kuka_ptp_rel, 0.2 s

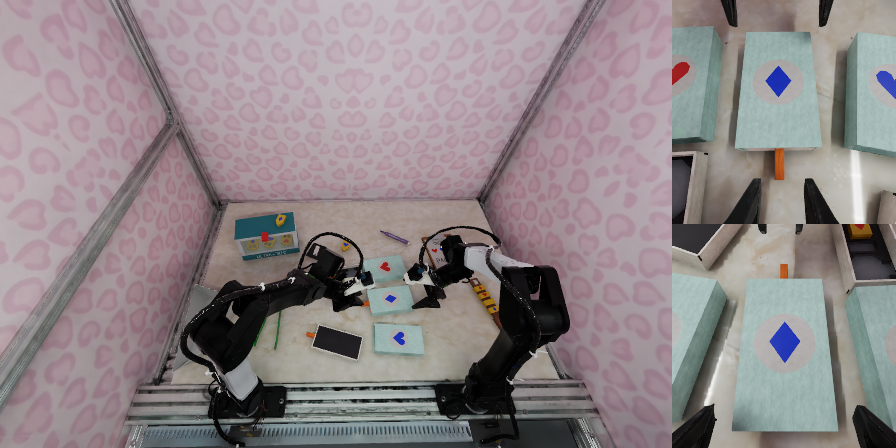R joints 2 103 62 -53 -45 -97, 287 -178 62, -8 70 -71, 99 12 0, 91. L joints -37 98 53 -10 32 37, 264 -7 70, 7 -71 -70, -99 -10 1, 30. Camera -112 66 893, 64 0 -77, -1 -100 0

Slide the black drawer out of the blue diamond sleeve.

R: GRIP(92.4)
L: PTP_REL {A1 -0.01, A2 -0.17, A3 0.03, A4 -0.19, A5 -0.01, A6 -0.08}
L: GRIP(30.7)
